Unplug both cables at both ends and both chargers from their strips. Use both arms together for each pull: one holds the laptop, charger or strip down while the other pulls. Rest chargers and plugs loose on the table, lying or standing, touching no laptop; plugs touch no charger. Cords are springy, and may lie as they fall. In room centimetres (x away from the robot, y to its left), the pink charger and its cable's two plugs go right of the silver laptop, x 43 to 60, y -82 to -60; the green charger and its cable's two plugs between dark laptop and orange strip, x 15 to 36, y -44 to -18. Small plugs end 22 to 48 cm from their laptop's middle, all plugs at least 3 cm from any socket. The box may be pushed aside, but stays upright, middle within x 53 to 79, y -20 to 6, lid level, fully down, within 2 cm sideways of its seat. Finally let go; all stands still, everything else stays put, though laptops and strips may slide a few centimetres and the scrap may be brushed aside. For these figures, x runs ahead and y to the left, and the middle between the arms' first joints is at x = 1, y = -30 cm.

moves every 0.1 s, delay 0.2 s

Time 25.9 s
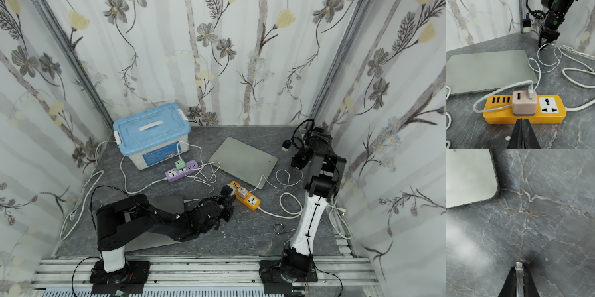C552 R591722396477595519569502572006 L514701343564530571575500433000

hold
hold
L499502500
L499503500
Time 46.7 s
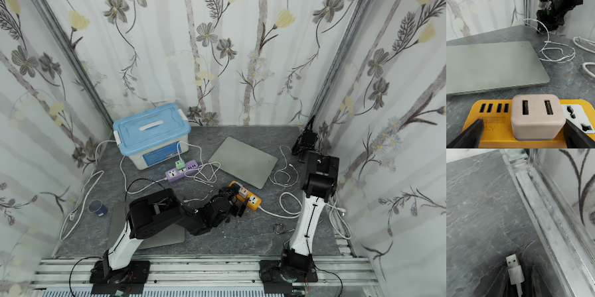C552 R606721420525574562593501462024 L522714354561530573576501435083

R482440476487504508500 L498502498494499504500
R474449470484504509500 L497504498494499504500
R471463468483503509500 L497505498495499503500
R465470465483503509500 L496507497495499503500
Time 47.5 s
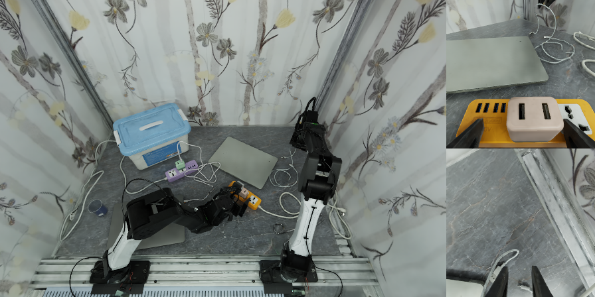C552 R594701410514591539589505456024 L523714354560536571576500435083

R461467460486505507500 L495511497497500504500
R461470458485505507500 L495511497497500504500
R461472458485505507500 L495511497497500504500
R459474457485505508500 L495511497497500504500
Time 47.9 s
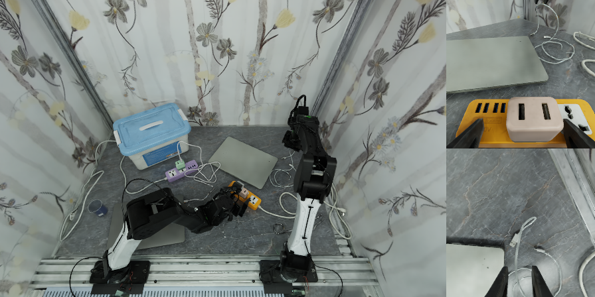C552 R582696403509596526587505452024 L523714354560536571576500435083

R459478456485505508500 L495511497497500504500
R459481455485505509500 L495511497497500504500
R459483455485505509500 L495511497497500504500
R459484456485505509500 L495511497497500504500
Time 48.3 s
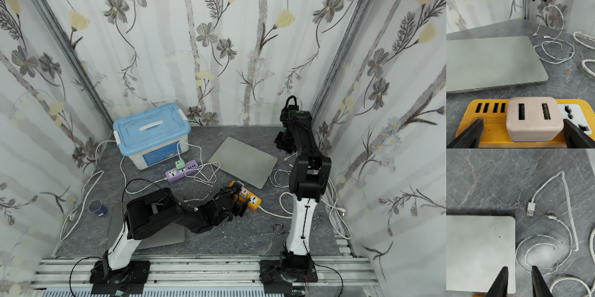C552 R570695395503599512585504447024 L523714354560536571576500435083

R460486455485504509500 L495511497497500504500
R460489454484504509500 L495511497497500504500
R472489462488503506500 L495511497497500504500
R473491462488504506500 L495511497497500504500
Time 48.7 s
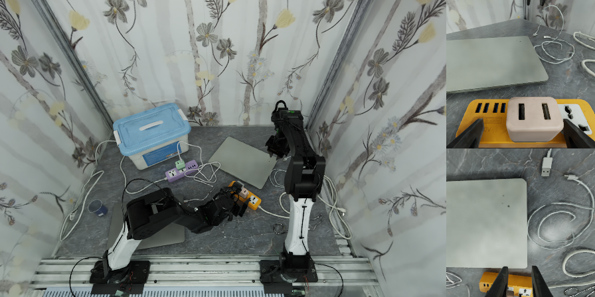C552 R558695387494600500583504444024 L523714354560536571576500435083

R471493461487504507500 L495511497497500504500
R466495457486504508500 L495511497497500504500
R473491465489502506500 L495511497497500504500
R472491465489503506500 L495511497497500504500
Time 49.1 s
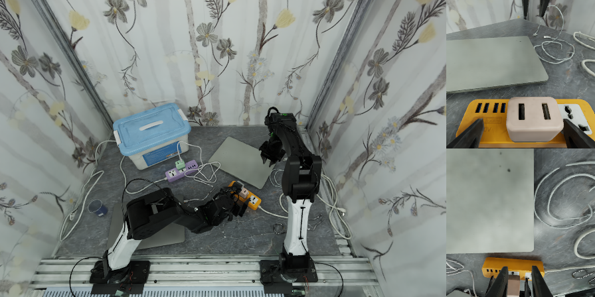C552 R549698379488599489580503440024 L523714354560536571576500435083

R473491467489503506500 L495511497497500504500
R473492464488503506500 L495511497497500504500
R474492467489502506500 L495511497497500504500
R482488473491502504500 L495511497497500504500
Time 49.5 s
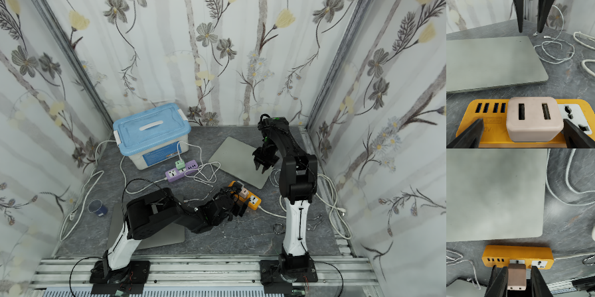C552 R541701373482596480579502438024 L523714354560536571576500435083

R486486476493502504500 L495511497497500504500
R488486477494502503500 L495511497497500504500
R488487476493501503500 L495511497497500504500
R488486479494501503500 L495511497497500504500
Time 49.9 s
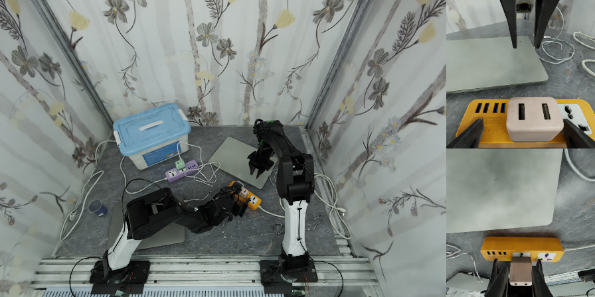C552 R536703368478594475577501436024 L523714354560536571576500435083

R489486481495500503500 L495511497497500504500
R490487481495500503500 L495511497497500504500
R491487481495500502500 L495511497497500504500
R490486482495500502500 L495511497497500504500
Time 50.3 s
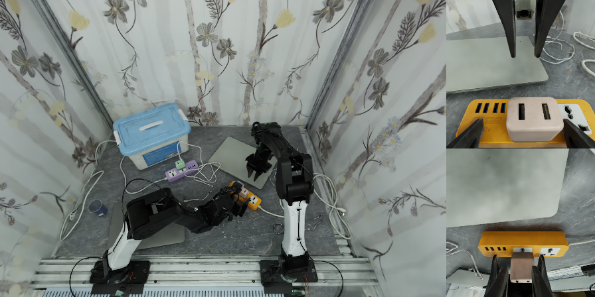C552 R533704366476593472576500435024 L523714354560536571576500435083

R493485484496500502500 L495511497497500504500
R495485485497500501500 L495511497497500504500
R498485486497500501500 L495511497497500504500
R498485487 L495511497497500504500
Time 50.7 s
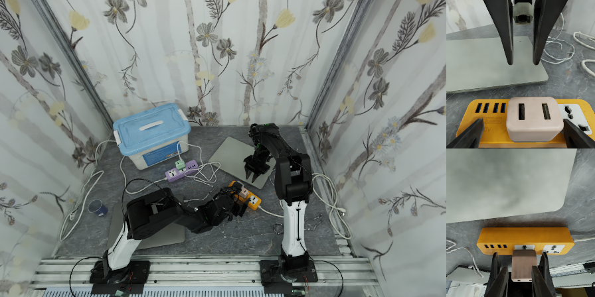C552 R531704365475592470576500435024 L523714354560536571576500435083

R498484487 L495511497497500504500
R498484487 L495511497497500504500
R499485487 L495511497497500504500
R500490489497499500500 L495511497497500504500
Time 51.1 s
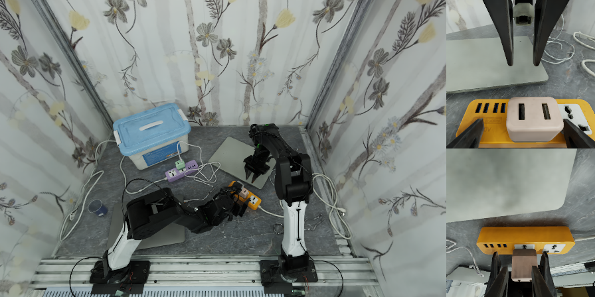C552 R531703364474592471576501435024 L523714354560536571576500435083

R501496491496499500500 L495511497497500504500
R501500495 L495511497497500504500
R500501498 L495511497497500504500
L495511497497500504500
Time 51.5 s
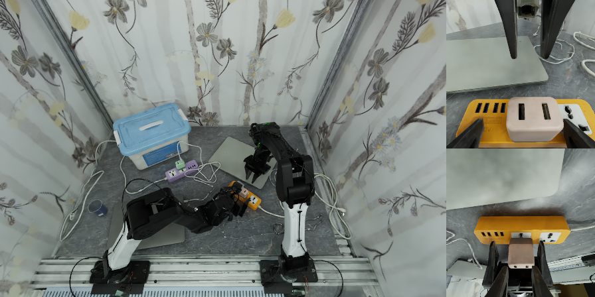C552 R531700361474591468576499435024 L523714354560536571576500435083

R500502502 L495511497497500504500
R500502502 L495511497497500504500
R500502502 L495511497497500504500
R500502502 L495511497497500504500
R500502502 L495511497497500504500
R500502502 L495511497497500504500
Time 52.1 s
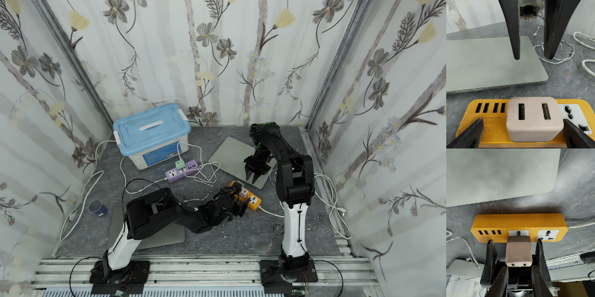C552 R531700361474591468576499435024 L523714354560536571576500435083

R500502502 L495511497497500504500
R500502502 L495511497497500504500
R500502502 L495511497497500504500
R500502502 L495511497497500504500
R500501502 L495511497497500504500
L495511497497500504500
L495511497497500504500
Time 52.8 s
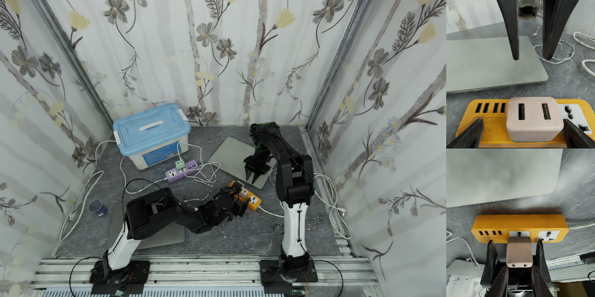C552 R531700361474591468576499436024 L523714354560536571576500435083

L495511497497500504500
L495511497497500504500
R500500500501501500536 L494514496496500506500
R500500500501500500536 L493518496496500507500
R495508494498500502519 L492522495495500508500
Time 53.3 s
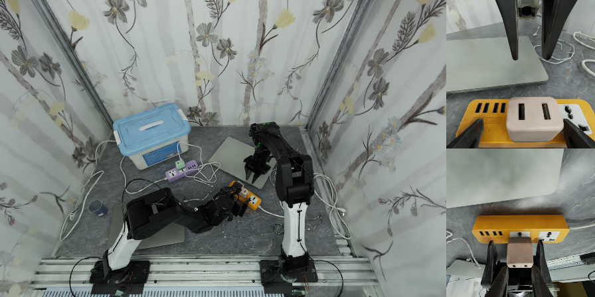C552 R531700361474591468576499436041 L523714354560536571576500435083

R490515489495499504500 L491525495495500509500
R491515488495499504500 L491525495495500509500
R489515487495498504500 L490528494495500510500
R489515488495498504500 L490531494494501511500
